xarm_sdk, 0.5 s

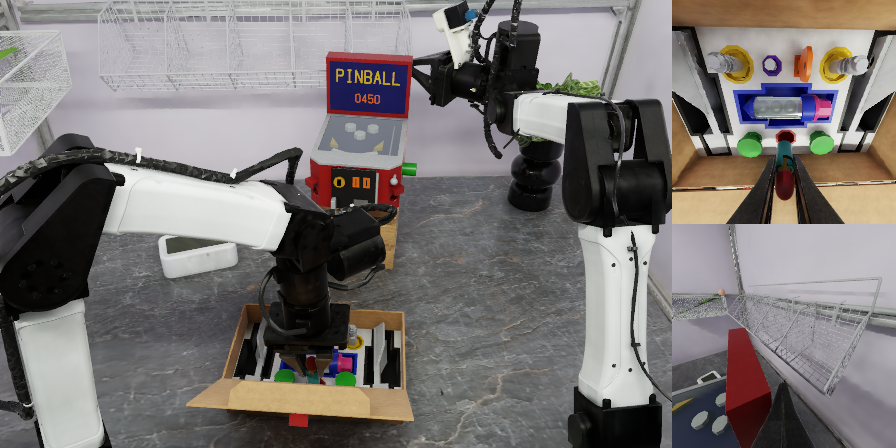R 573 -142 328, 62 79 1, 79 -62 1, 0. L 155 35 76, 2 -4 -100, -13 -99 3, 16. Camera -357 22 678, 81 -3 -58, -4 -100 0
right.set_servo_cartesian([573.5, -141.7, 327.9, 61.5, -89.0, 170.4])
right.set_gripper_position(0)
left.set_servo_cartesian([155.0, 34.9, 75.6, 178.1, -1.7, -7.4])
left.set_gripper_position(154)

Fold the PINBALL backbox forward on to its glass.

right.set_servo_cartesian([510.9, -126.4, 327.3, 181.9, -82.5, 45.1])
left.set_servo_cartesian([154.7, 33.1, 71.1, 178.4, -1.2, -7.9])
left.set_gripper_position(8)
